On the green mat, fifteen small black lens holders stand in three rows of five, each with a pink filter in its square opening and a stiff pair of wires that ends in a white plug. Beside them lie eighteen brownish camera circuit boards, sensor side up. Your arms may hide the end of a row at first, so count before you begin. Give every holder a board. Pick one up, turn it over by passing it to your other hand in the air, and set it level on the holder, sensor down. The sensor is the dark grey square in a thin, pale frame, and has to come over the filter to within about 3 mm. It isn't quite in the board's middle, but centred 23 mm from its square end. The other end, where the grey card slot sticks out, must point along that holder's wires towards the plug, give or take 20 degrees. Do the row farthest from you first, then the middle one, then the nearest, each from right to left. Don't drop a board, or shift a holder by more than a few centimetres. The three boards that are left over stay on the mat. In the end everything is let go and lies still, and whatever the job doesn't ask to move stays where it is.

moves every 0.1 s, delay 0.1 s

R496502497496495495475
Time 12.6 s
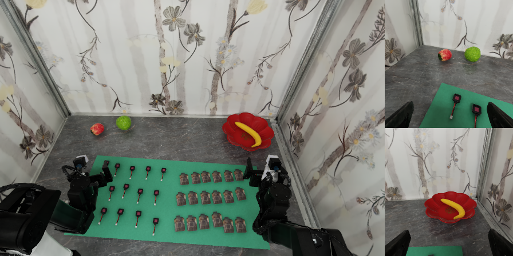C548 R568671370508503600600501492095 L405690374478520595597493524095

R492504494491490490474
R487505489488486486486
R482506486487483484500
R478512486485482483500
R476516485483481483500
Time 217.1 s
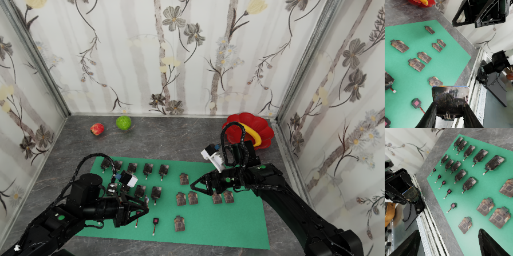C548 R508669343419558510550558565070 L466676324586547520547444432033

R532534506511488475500 L501521499481490515490
R532533506510487475500 L500521500482489515490
R532533507509486475500 L500519500483489516490
R532533507508485475500 L500520501484488516490
R532533506506484475500 L500520501485488517490
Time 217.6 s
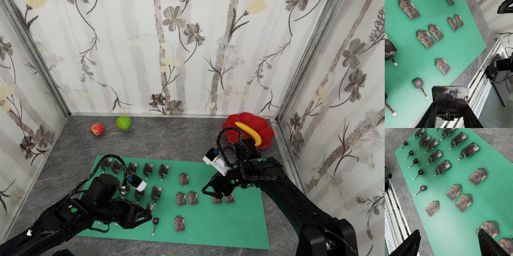C548 R519679347438577513553529579070 L467687322572568514565442451033

R532534505505483476500 L500521501485488518490
R531534505504482476500 L499521501486488519490
R531534505503482476500 L499520502487488519490
R530533505501481476500 L498521501489488520490
R531533504500480477500 L498521500489488521490
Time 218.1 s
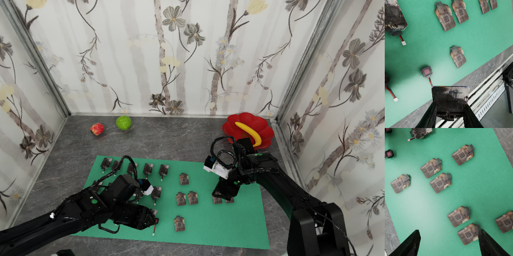C548 R528691351460591512541506591070 L468696320552585507582453467033

R530534503499479477500 L498522500490488522490
R529534501498480479500 L497521500492489522490
R522526500497484484500 L495515501494490517490
R518523500496485486500 L494513500495491516490
R516521499496485487500 L493511500496492516490
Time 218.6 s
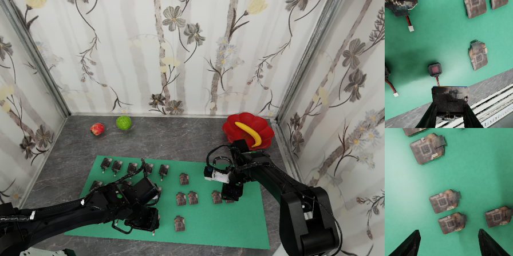C548 R536701353479597508521496598070 L469703320531595503593470478033

R514521499495486487500 L495512499495493516490
R511517497494489490500 L494509499496494513490
R509515496494489490500 L492507499497494513490
R508514495494488490500 L492506498497494514490
R507515494493488490500 L493507498497495515490
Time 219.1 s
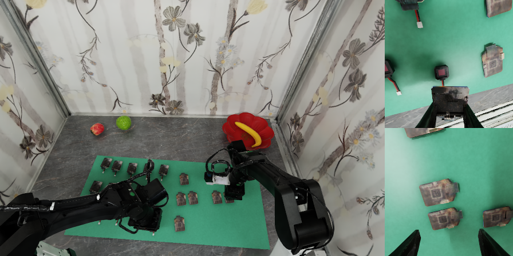C548 R540705355489599507508494599070 L469707320519598502597482483033

R506516493492487490500 L492507498497495516490
R505515492492487490500 L490507497497494517490
R505515491492487489500 L489507497497494517490
R504512491493490491500 L489505497497495514490
R504510491492494494500 L488503497497496511490
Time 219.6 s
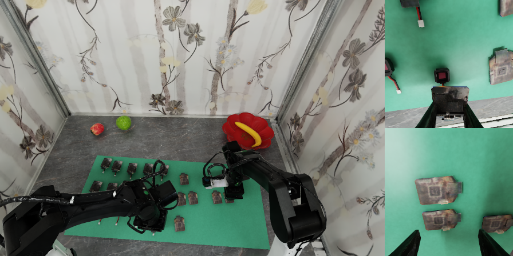C548 R541709356498600506494494600070 L471709320506600501599494487033

R505507491493497496500 L488501497498497508490
R504507490492498497500 L489501497498498507490
R504507490492498497500 L490501497498498507490
R504507489492498497500 L490501497498498506490
R504506489492499497500 L492501497498498505490
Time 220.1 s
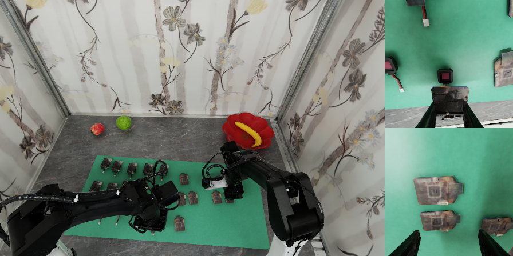C548 R541710356500600505491495600070 L469709320502600500599498488033

R504504489494499498500 L494501498499499504490
R503501492496500498500 L497501499
R501500495
R501500497
hold
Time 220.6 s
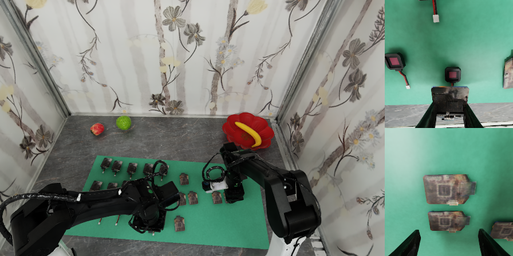C548 R542710354502600499491501600070 L467709320499600499599501489033

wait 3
R499505501 L502501506
R499510501500501501500 L503502512499500500490
R499510501 L503502511
R499512501 L502504511
R499512500 L500504509498500500490
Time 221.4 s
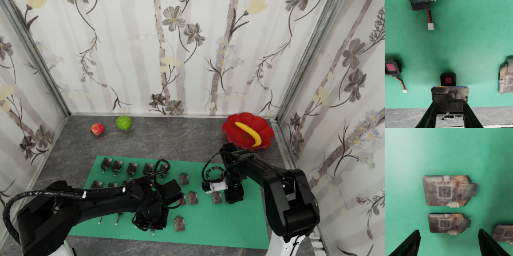C548 R542712354502600499490501600070 L469710322498600499599502489033

R500511499 L500504509
R500512497 L500506506
R500511497 L500507503
R500510497 L500506502
R500510498 L500507501
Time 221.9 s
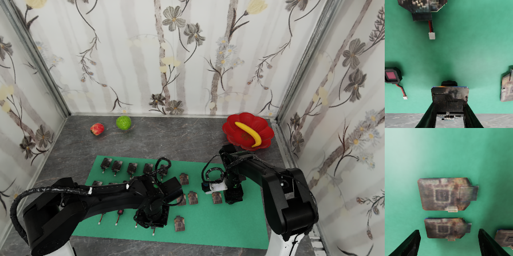C548 R542714354502600500490501600070 L469712324497600498599503490033

R500509498 L500508501
R500509497 L499509501
R500508497 L498509500
R500507496 L497508499
R500506497 L496507498
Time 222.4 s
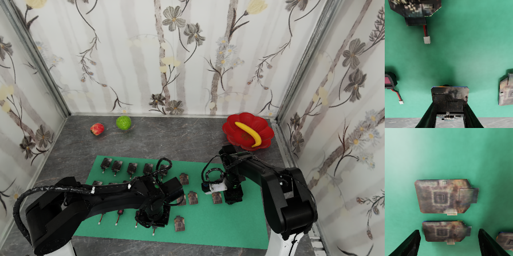C548 R542715355502600500490500600070 L470713325498600499599502490033

R501506496 L495506498
R500505497 L495506498
R500503498 L495506498
L497505498
L499503499
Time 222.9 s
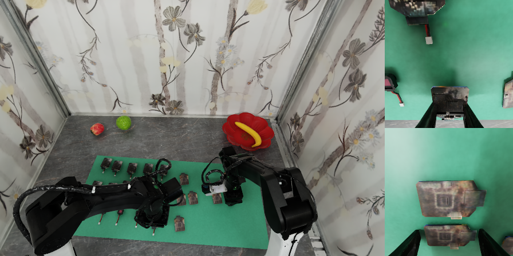C548 R542716354502600500491501600070 L469714324498600498599502490033

hold
hold
hold
hold
hold
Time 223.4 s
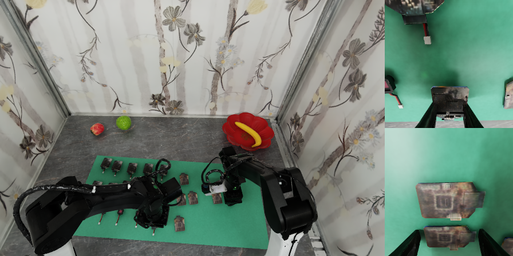C548 R542716354501600499491501600070 L469714324499600498599501489033

R500500500500500500472 L500500499500500500521
R500500500500500500472 L500500499500500500521
R500500500500500500485 L500500500500500500515
R500500500500500499492 L500499500
R500500500500500499492
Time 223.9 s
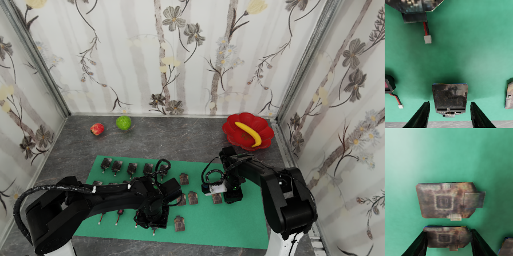C548 R542716354501600499491501600051 L469714324498600498599501489052

R501500500500500500492
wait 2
R500493500 L500492500
R500486500 L500485500
R500474500 L500474500
R500463502 L502463501
R497459504503506505490 L504462503503503490500
R495460502504513511490 L503467501504505483500
R490462497504518515490 L500473500505507479530
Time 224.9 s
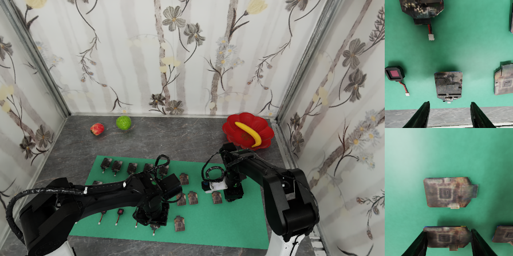C548 R541709353499600499495501600051 L469706325504600498599496488052

R487463496504521517490 L502477500506509476530
R480462493502522519490 L508476502508511475516
R475463489500522521490 L511473505511512473500
R473464488498522522490 L513470506513512473500
R471464487497521522490 L513469507514513473500
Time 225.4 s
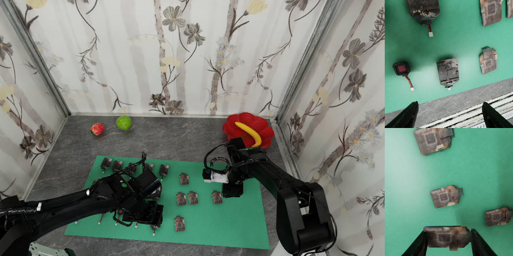C548 R535698352479598505520499598051 L466699323530595503594472479082

R469464487496520523490 L514468507516514474500
R468464487496519524490 L514467507517514474500
R466464487495519525490 L513466507519514475500
R464464487494518526490 L513464508520514475500
R462463489494516527490 L513463508522515476500
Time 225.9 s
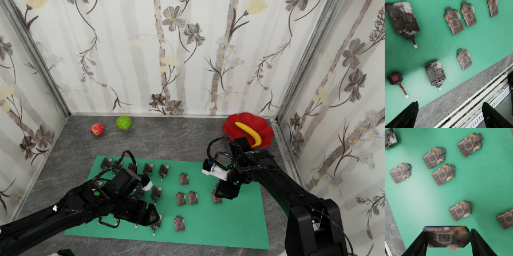C548 R526688347458590506543514589051 L466691324554583511580453463082

R462462491494515527490 L513462508523515476500
R461461492493514528490 L513462508525515477500
R461460492493513528490 L513460508526515477500
R461459492492512529490 L513459508527515478500
R461458492492511529490 L512457508528515479500
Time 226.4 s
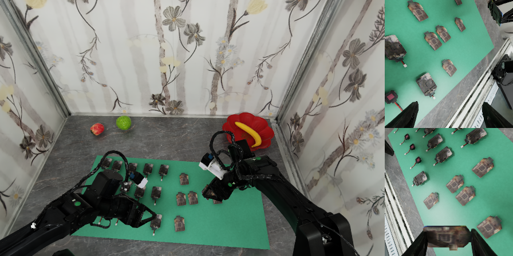C548 R514680342436577506553537576051 L466684325573566518562446444082

R461457493491509529490 L512455507530514480500
R461456493490508529490 L511455506531514481500
R461455494490506530490 L510454505532514481500
R461454493489505530490 L509454506533514482500
R461452492489503529490 L509453505534513483500
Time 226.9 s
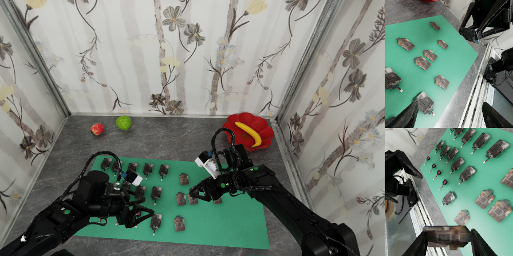C548 R502673338418558503548565559051 L467675327586546523546453424082

R461450492489502529490 L509452504535513484500
R462449492489500529490 L509451503536513485500
R463448492488499528490 L509451503537512485500
R465448493488497528490 L509453503537512486500
R468450493489496526490 L509456502537511487500
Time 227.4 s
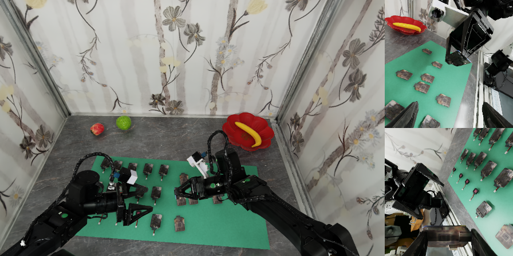C548 R489664334406534497531587538051 L469666329594526523531472409082

R477459496493496521490 L507462501531508490500
R480464497492495519490 L508466500531508490500
R483466497492494519490 L508468500531507491500
R486470496495494516490 L507472500528506492500
R488471495495493516490 L506473499527506492500
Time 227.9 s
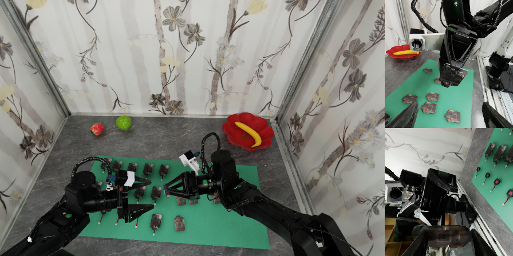C548 R481660333402516489514597518051 L472661331597514521522493403082

R490470495496493516490 L507474497529506491500
R491473495499494514490 L508477497524505493500
R492475495503496511490 L508478497519504494500
R493474495508497509490 L508475498516503494500
R493477496509498508490 L508477498513502495500
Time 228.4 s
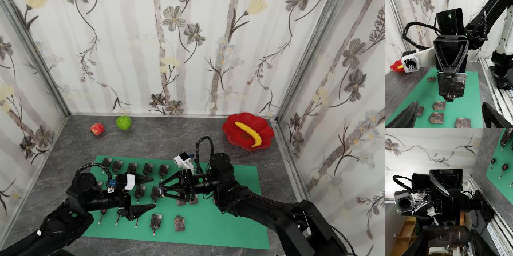C548 R478657332401506484505600507051 L473660331598507519519507402082

R493480497509499507490 L508479499512501495500
R493481499509499507490 L507479500511501496500
R493481500510500507490 L506479501511500496473
R494481501510501507490 L505479502510500496473
R495479502510501507490 L504477502510500495486
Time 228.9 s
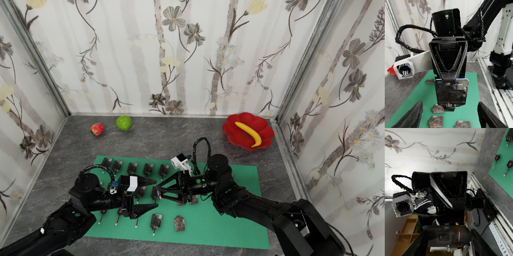C548 R476657330402505482504600507051 L475660330598507517517508402056

R496479502510501507490 L504477502510500495500
R497479503510501506490 L503476502511500495500
R497480503510501506490 L503476501511500495500
R497480503510501506490 L502477501510500495500
R497480503510501506490 L502482501508500496500
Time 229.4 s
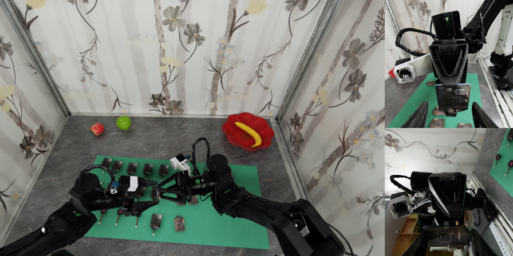C548 R476656330402505482503600508051 L476658331598504517517512402056

R498482502509501506490 L501488500505500498500
R499487501507501504490 L500494500
R500493500504500503490
R501495500
R501497500
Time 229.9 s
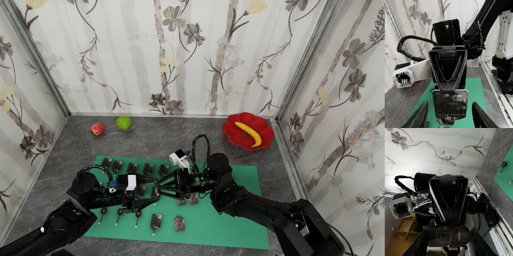C548 R475653331402501483499599516051 L476654331598500517517517403056

L500502500
L500503500
L500503500
L500503500
L500502500
L500502500
L500502500
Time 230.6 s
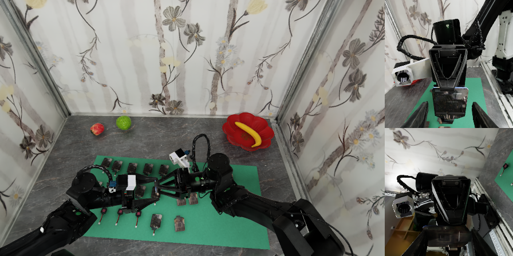C548 R475652331402501483498599516051 L476654331598501518517516403056

hold
hold
hold
L500500500500500500468
L500500500500500500468
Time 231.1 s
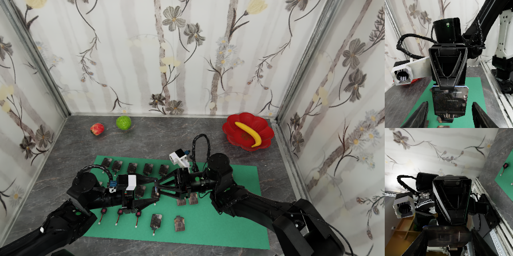C548 R475652331402501483498599516051 L476655331598501518517516403042

L500500500500500500483
L500500500500500500492
L500500500500500500492
L500500500500500500492
hold
R500500499
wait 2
R500500500500500499525
R500500500500500499525
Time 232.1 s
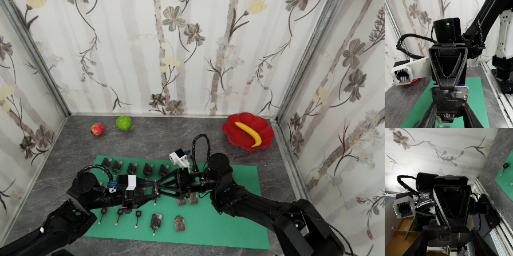C548 R475652331402501483498599516058 L476655331598501518517516403033

R500500500500500499517
hold
hold
hold
R505500501 L494500499
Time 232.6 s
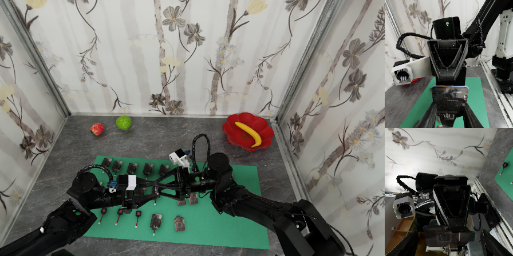C548 R475652331402502483499599515075 L476655331598501518517516403033

R511500502 L489500498
R514501502505502498500 L487501497495499501490
R517504504509505495500 L488505496489498503490
R518509505512506492500 L489511495482497504490
R519514508513507490500 L488513497479496505490
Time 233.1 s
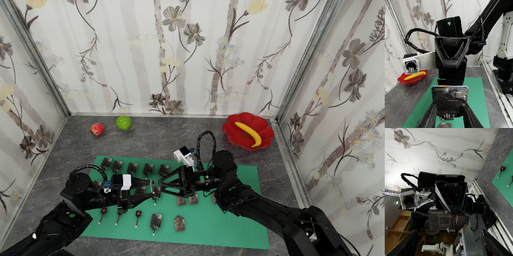C548 R480650331401505485501597524075 L473653330598502521520513403033

R522520513514507488494 L486514499476495505490
R524524516514507486494 L485516499475495506490
R527527518515506484500 L484520498474494506490
R528529518515506483500 L484523497474494507490
R531532518516504481500 L484526496473493507490
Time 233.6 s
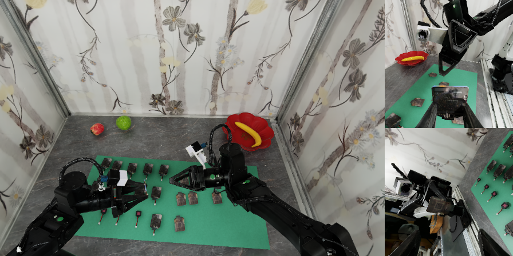C548 R489653338402521498518588544070 L467657330595515527528492404033

R532534518516502480500 L485528496472493507490
R534536519516501478500 L485530496472492508490
R533540519515500477500 L486532497472491509490
R534546519512498474500 L487532497472490510490
R534548518511496473500 L487532497472489511490
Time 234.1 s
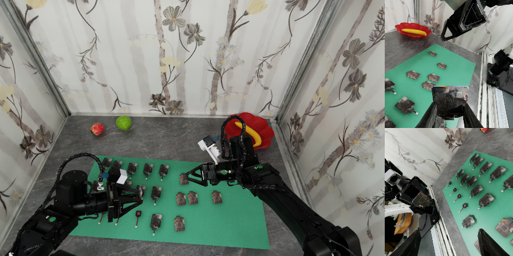C548 R501660347410542510539567563070 L462666328590533529539469413033

R534546519511494473500 L487533498473488512490
R534545517510494473500 L488534497474488512490
R534545517509492473500 L489535497474488513490
R534545517508491473500 L490534496474488513490
R535545518507490473500 L491532497476487514490
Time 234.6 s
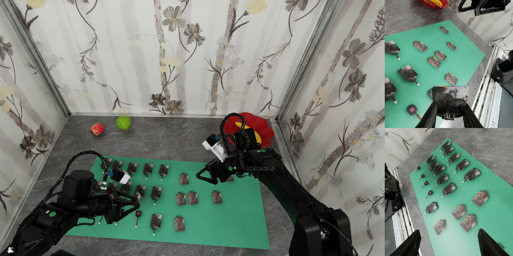C548 R513670356426566516551539576070 L458677328578555529557455431033

R535545517505489473500 L491532498477486515490
R535545517504488474500 L490532497478486515490
R535544516503487474500 L490532498479486516490
R534545515501486474500 L490531499480485517490
R534545515500485474500 L490531498481485518490
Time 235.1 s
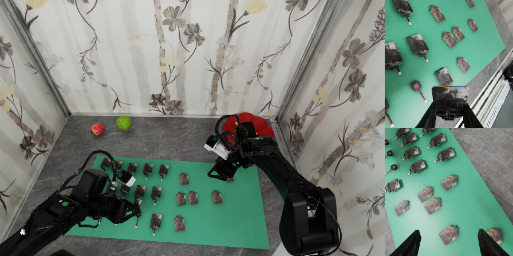C548 R525681366447583516547513587070 L455689327561576522574454452033

R534546514499484474500 L490531498482485519490
R535547513498484475500 L489531498482485519490
R535548511496483475500 L489531498483484520490
R533547509495483476500 L489530498485485520490
R525539503494487482500 L490522497489488516490
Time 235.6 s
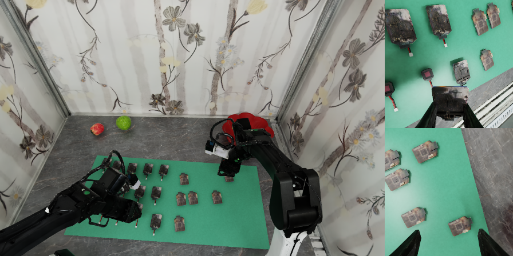C548 R535693376471595513529495596070 L454699327539591513590466471033

R522536499493488484500 L490519496490489516490
R520533497492488485500 L490517496490489515490
R518533498492489486500 L491518495490490515490
R515530494491492489500 L490515494491491513490
R513529490490492489500 L490514493491492513490
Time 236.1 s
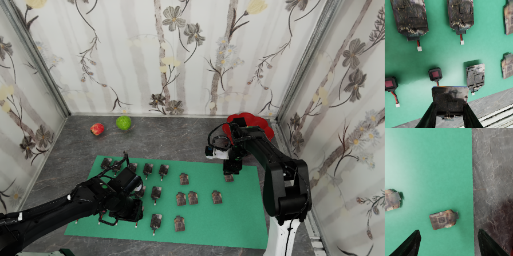C548 R540700380484598511513491599070 L454704328523597509596479481033

R511527489490492489500 L490512493492492514490
R509527489490491489500 L490512492492493514490
R509528488489492489500 L488512491492493514490
R507526486489493491500 L487511491492493513490
R506526485489493491500 L487511491492493513490
